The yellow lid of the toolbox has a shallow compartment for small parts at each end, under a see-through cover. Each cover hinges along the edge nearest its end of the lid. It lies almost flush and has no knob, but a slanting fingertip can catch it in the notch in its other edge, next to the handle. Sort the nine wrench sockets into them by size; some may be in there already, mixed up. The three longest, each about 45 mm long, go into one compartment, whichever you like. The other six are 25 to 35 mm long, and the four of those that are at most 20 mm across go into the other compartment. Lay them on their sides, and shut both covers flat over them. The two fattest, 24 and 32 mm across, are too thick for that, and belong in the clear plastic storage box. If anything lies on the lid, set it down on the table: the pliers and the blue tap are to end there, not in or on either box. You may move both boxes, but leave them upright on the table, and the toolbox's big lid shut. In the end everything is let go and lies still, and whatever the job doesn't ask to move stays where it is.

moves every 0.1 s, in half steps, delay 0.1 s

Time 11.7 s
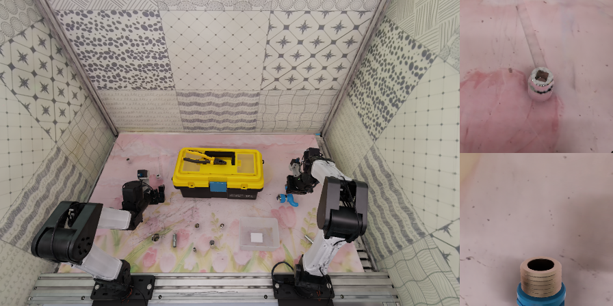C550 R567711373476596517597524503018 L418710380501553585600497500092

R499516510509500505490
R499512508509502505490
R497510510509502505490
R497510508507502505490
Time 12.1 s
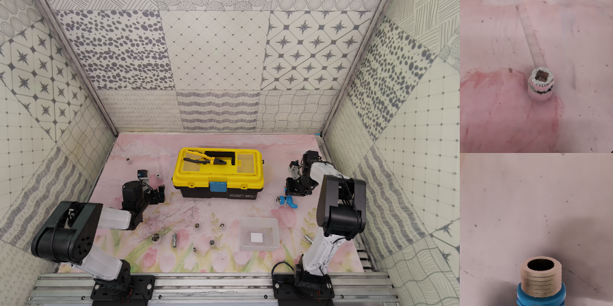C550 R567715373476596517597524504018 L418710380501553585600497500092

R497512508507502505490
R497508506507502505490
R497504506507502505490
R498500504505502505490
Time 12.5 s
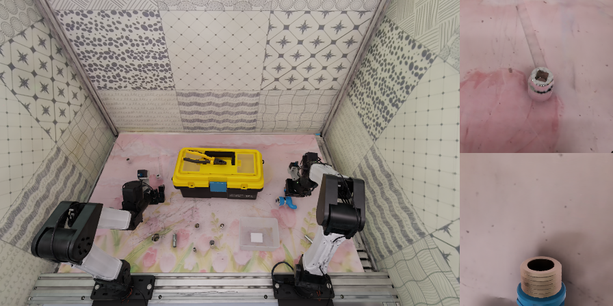C550 R567717373476595518597524504018 L418710380501553585600497500092

R496500501505502505490
R496500501503502504490
R496500501503502504490
R498500500
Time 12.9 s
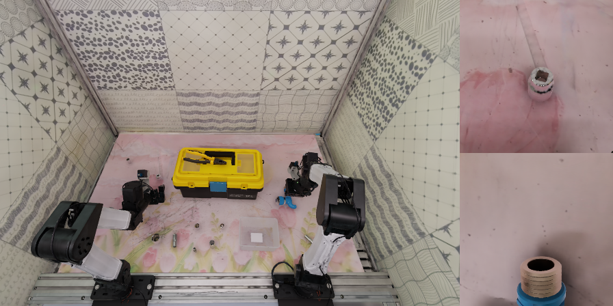C550 R567717374475595519597524504018 L418710380501553585600497500092

hold
hold
hold
hold
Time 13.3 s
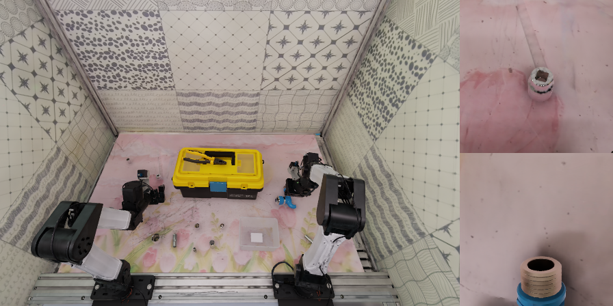C550 R567717374474594520597526504018 L418710380501553585600497500092

hold
R500498498500500500516
R501498496500500500516
R501498496500500500514
R502494502
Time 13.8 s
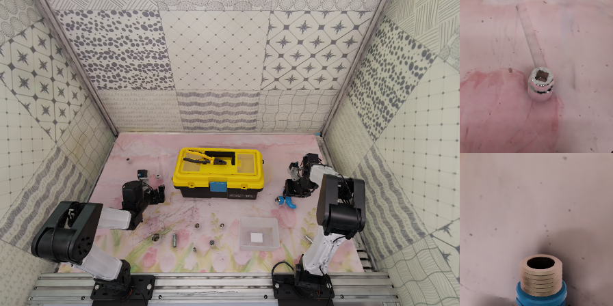C550 R566718373474594520596526504032 L418710380501553585600497500092

R501492504
R501492504
R506462501
R512434498
R503392506508492497500
R494362519517484496500
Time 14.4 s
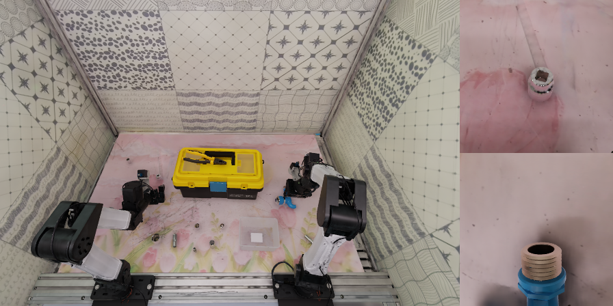C550 R567714373474595519596526503032 L418710380501553585600497500092

R466358528521472497522
R444372529523462497522
R420390526521454497512
R410398523523452497500
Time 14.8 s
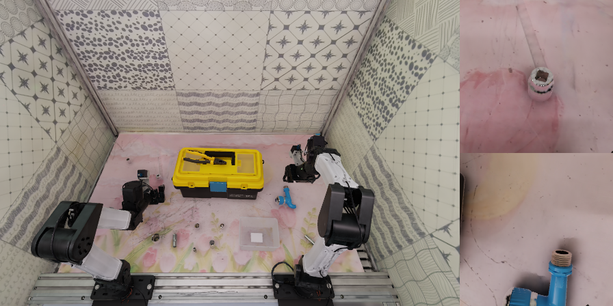C550 R564693380474592529596522517053 L418710380501553585600497500092

R406396522525452497500
R402394522524450499500
R397398519524450499500
R391406516522448501500
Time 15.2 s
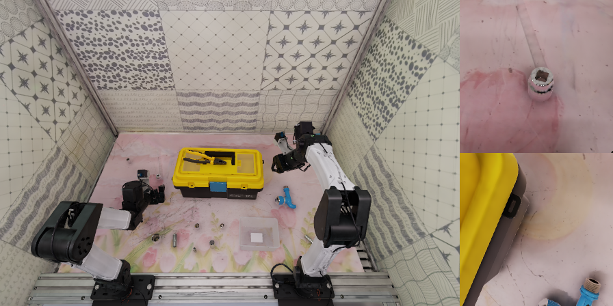C550 R549678384468589533589516542054 L418710380501553585600497500092

R394434509514452500500
R403456504508456501500
R413472501504462501500
R415476501504462501500
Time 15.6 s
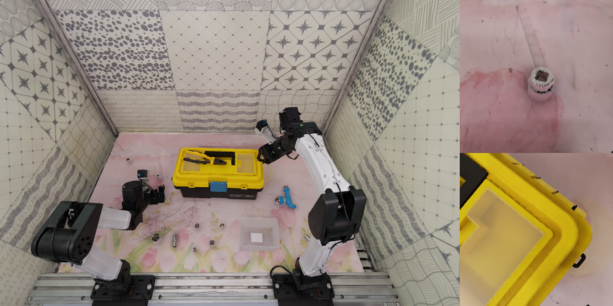C550 R534665387461585535577510563054 L418710380501553585600497500092

R411474503508460499500
R417476504508462499500
R413482499508460499500
R411486499506460499500
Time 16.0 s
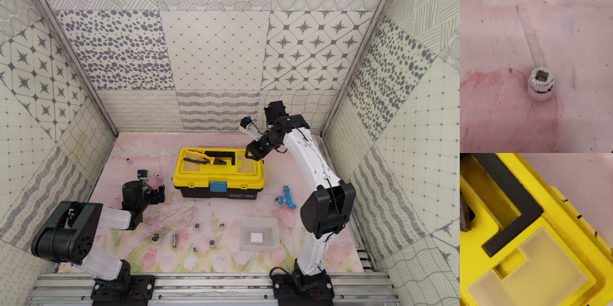C550 R521660388455584531564506576054 L418710380501553585600497500092

R418490498506464501500
R414494495506462501500
R416498493506462499500
R418498494508462499500
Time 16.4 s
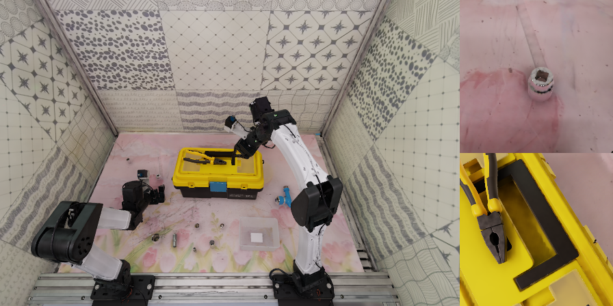C550 R509658388451583526550502587054 L418710380501553585600497500092

R427502491506466501500
R441506488504472501500
R451504492504476501500
R456504494502480500500
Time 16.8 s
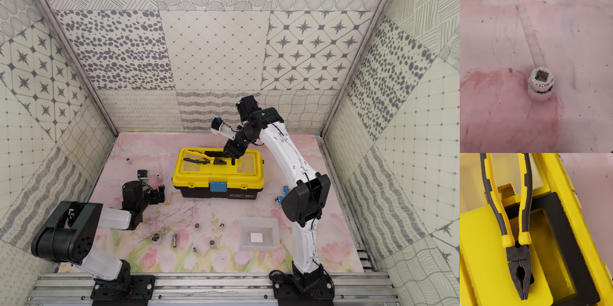C550 R499658387448583522537498593054 L418710380501553585600497500092

R460506495502482500500
R469508494500486502500
R473510493500486502500
R470506494500486502500
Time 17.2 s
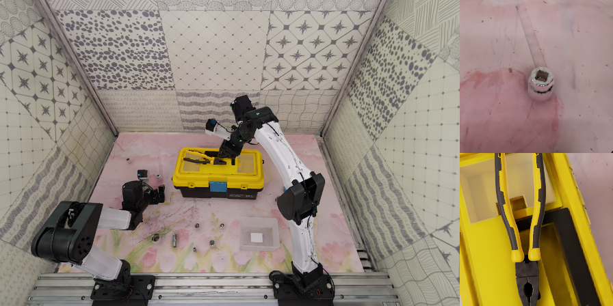C550 R495658387447582520531496595054 L418710380501553585600497500092

R469508494500486502500
R465508493500486502500
R471510492500488502500
R478506495500490502500
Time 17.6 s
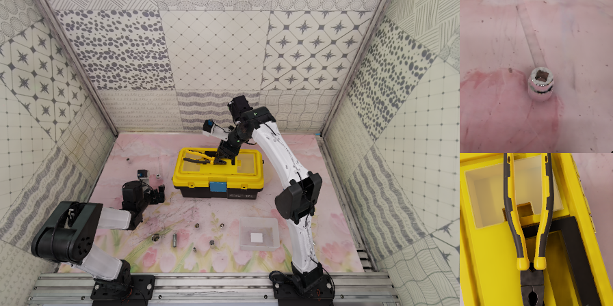C550 R492658386446582519527496596054 L418710380501553585600497500092

R482504498500492502500
R484504500500494502500
R484506500
R484508498
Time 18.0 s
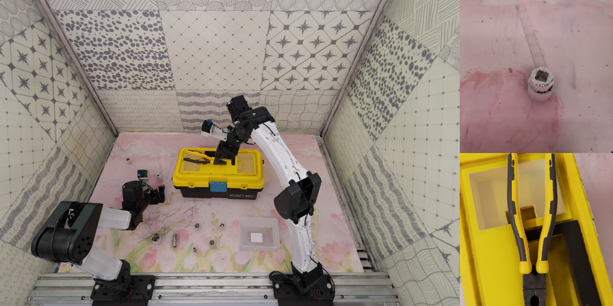C550 R492658386446582518525495597054 L418710380501553585600497500092

R486506498
R490502499
R496498499
hold
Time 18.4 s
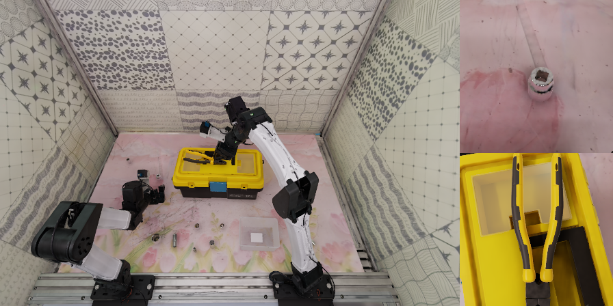C550 R490659386445582517523496597054 L418710380501553585600497500092

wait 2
R494514503498500498500
R487530504
R481544506496500498500
R479552509494502497500
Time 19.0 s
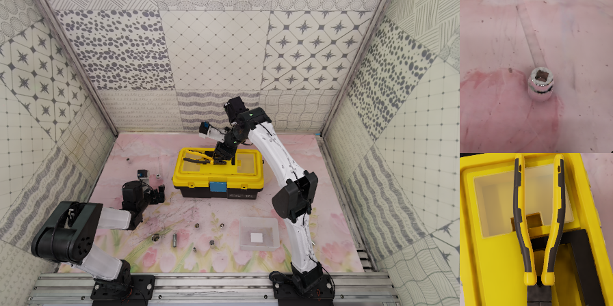C550 R489660386445582516522497597054 L418710380501553585600497500092

R485540510
R486536512
R491538511
R491536509496504498500
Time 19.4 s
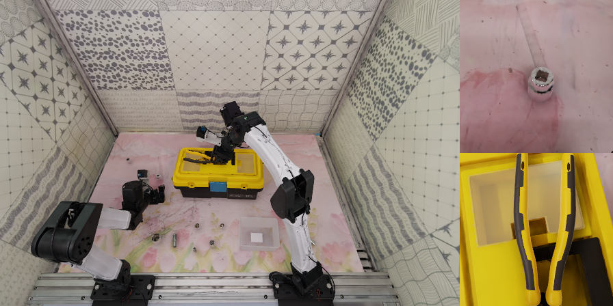C550 R486665386445583514521498598054 L418710380501553585600497500092

R493528509
R493524509
R493528509
R493532507497506496500
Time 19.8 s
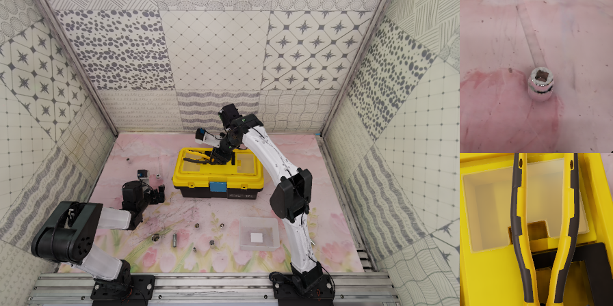C550 R485668387445583513521498598054 L418710380501553585600497500092

R495532505497506496500
R497530506497506496500
R501526506497506496500
R503520506499506496500
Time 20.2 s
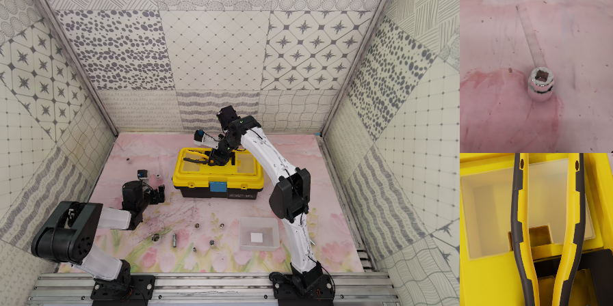C550 R484670387445583513521499598054 L418710380501553585600497500092

R503520506499506496500
R503520506499506496500
R503518504497506496500
R503514504499504496500
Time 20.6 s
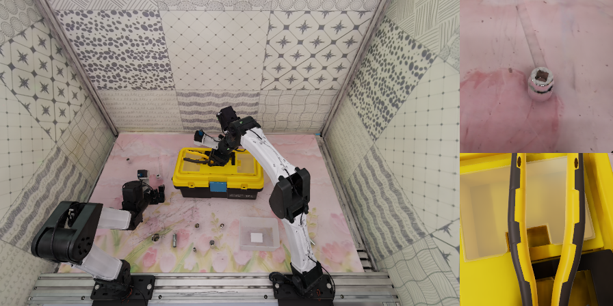C550 R484671387446583513521499598054 L418710380501553585600497500092

R501510504
R502506502
R500504500
hold
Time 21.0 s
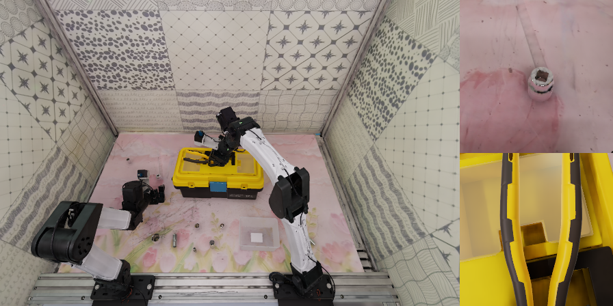C550 R484672388447584514523499597054 L418710380501553585600497500092

R500502500498500500460
R500502500498500500460
R500500500500500500465
R500500500500500500472
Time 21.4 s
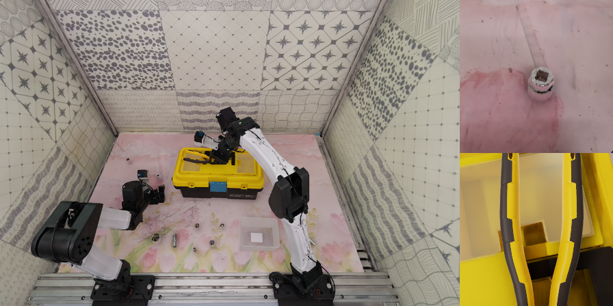C550 R484672388447584513523499597029 L418710380501553585600497500092

R500500500500500500472
R500500500500500500472
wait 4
R500474500
R500448500
R522436515502510502490
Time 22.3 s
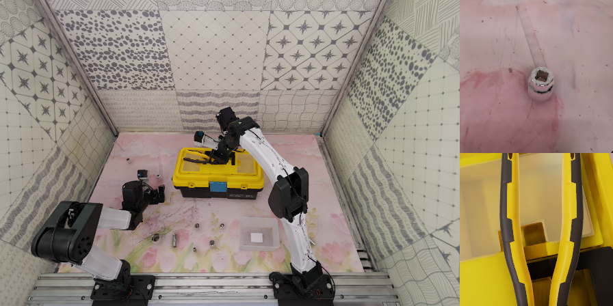C550 R484672388448585513523499597029 L418710380501553585600497500092

R547428526505518507490
R565426530507524509490
R579428546511530509490
R582424553517534512490
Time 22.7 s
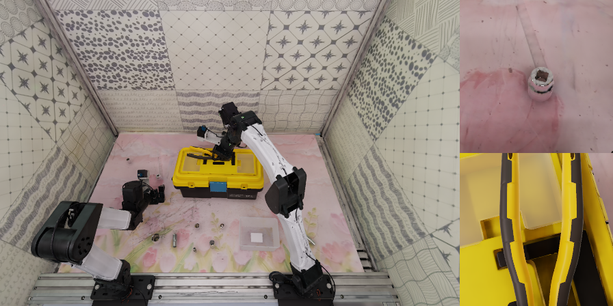C550 R489670391451586514530502595029 L418710380501553585600497500092

R580418551521534513490
R554418533523524513490
R554406533527522513490
R562402534531522512490
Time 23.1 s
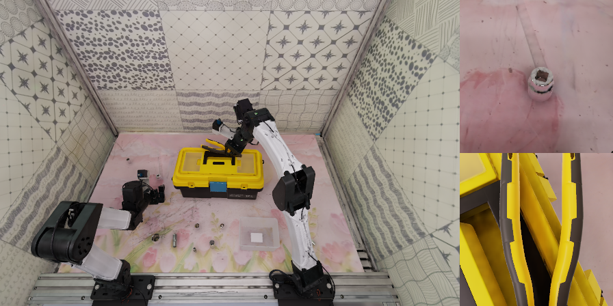C550 R501670398455587521546502589029 L418710380501553585600497500092

R576404540531526512490
R564408532529522510490
R568408535531524510490
R568410533531524508490
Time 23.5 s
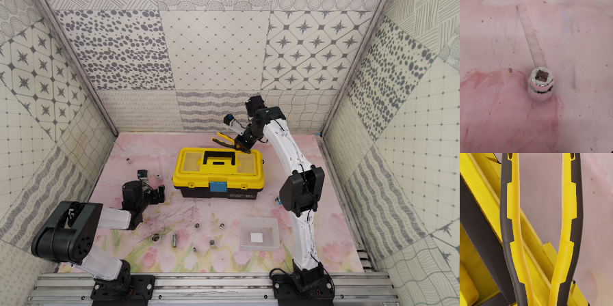C550 R512668403458586529556499583029 L418710380501553585600497500092

R581410532531528506490
R563408528531522508490
R571410529533524506490
R575412526534524504490
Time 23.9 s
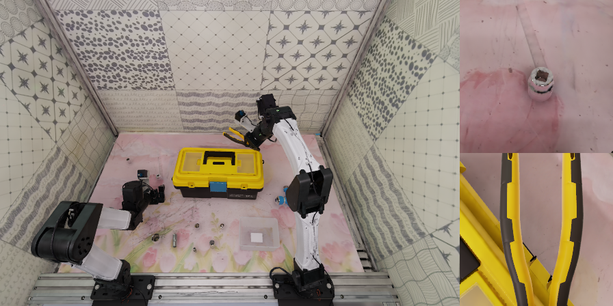C550 R522666406463586536565497576029 L418710380501553585600497500092

R585414527532528504490
R567412525532522504490
R569424529532526504490
R571438527530528504490
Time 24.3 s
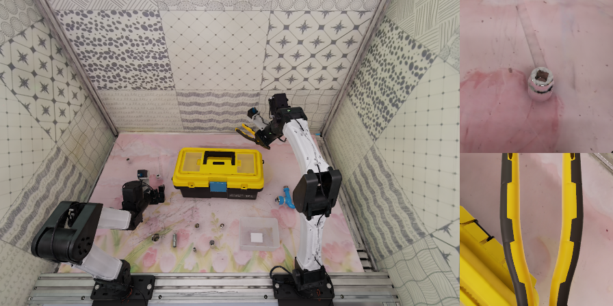C550 R534666409469585542574494567029 L418710380501553585600497500092

R581448530528532504490
R582460535528534504490
R580468538530534504490
R572476537530534504490
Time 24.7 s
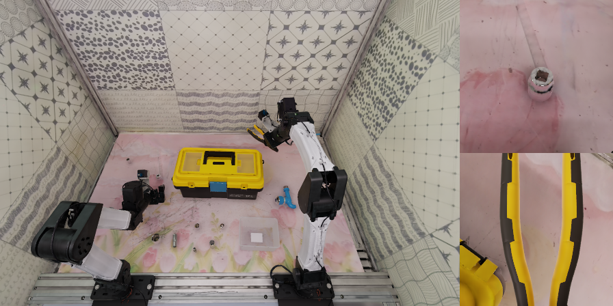C550 R544672411477586545583494555029 L418710380501553585600497500092

R548454534532524504490
R540456535531522506490
R536464535531524506490
R540486533528526506490
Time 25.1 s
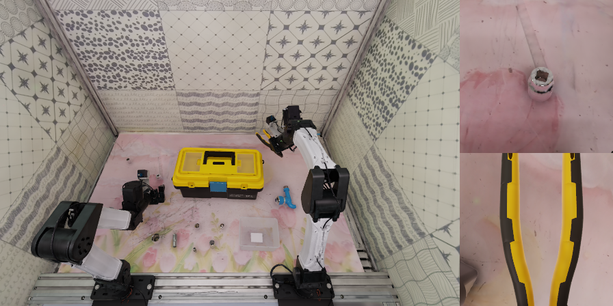C550 R552681412482587546589495544029 L418710380501553585600497500092

R534472531526522505490
R534472531528522506490
R534480533528522506490
R535504527524524505490
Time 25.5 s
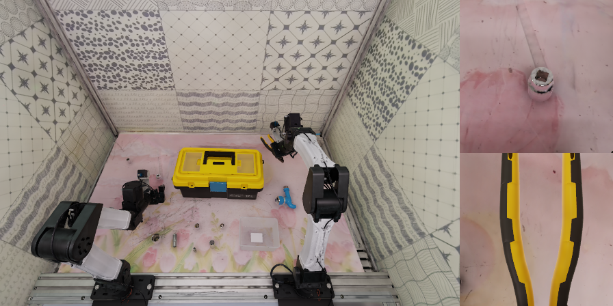C550 R555690412486588546594497535029 L418710380501553585600497500092

R531484526524518503490
R531484528526520503490
R530492530528520504490
R533514522524522505490
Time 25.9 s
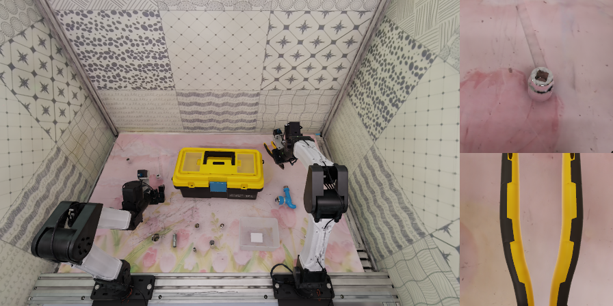C550 R558700410489588545596499527029 L418710380501553585600497500092

R531496524522518503490
R531492528524518503490
R526492532526518503490
R525500525522516503490
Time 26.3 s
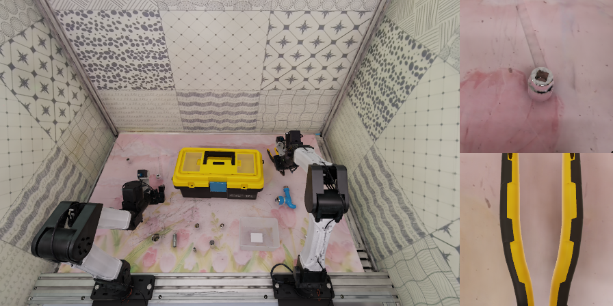C550 R561709407491589545598501519029 L418710380501553585600497500092

R521502525520512501490
R518496535522508499490
R515492538524506499490
R515490538522504499490
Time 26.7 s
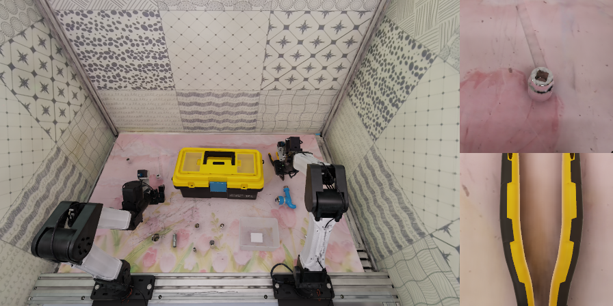C550 R562715406492589546599502514029 L418710380501553585600497500092

R514488532520504499490
R515492528516504500490
R515494522514504500490
R514498520512504500490
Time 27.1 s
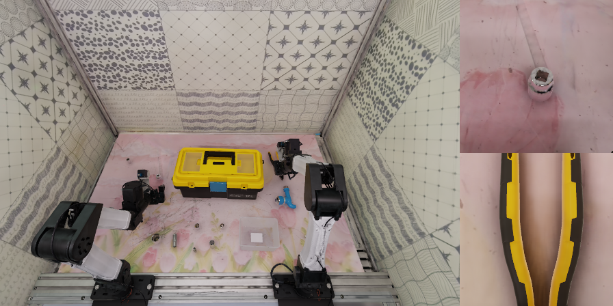C550 R562717408492586550599501514029 L418710380501553585600497500092

R514502516510504499490
R513500512508504499490
R513500510506504499490
R513500508506502499490
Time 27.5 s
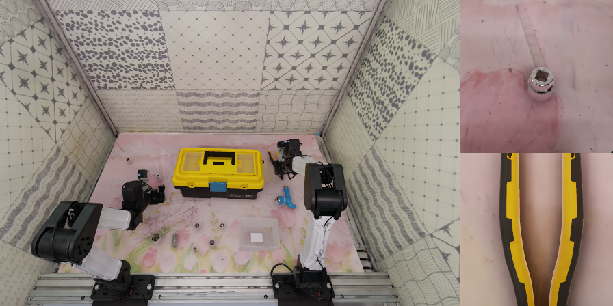C550 R563717410492585552599501514029 L418710380501553585600497500092

R513500508506502499490
R513500508506502499490
R513500506
R511500505
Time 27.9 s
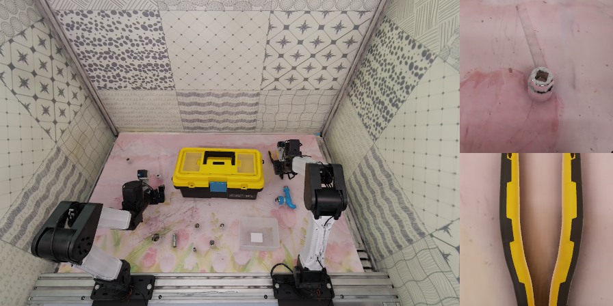C550 R563717410492584553599501513029 L418710380501553585600497500092

R510500501
R506500501
R504500499
hold
